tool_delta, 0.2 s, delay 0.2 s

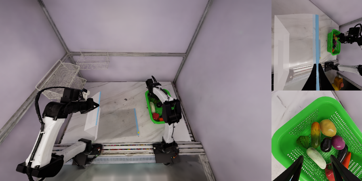R 206 776 543, 34 90 27, 82 -14 -56, 68. L -252 580 331, 46 75 47, 81 -57 12, 3. Camera 911, 1 78 63, 100 -2 0

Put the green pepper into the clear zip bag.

R510491529500503503499 L499503481486492505497
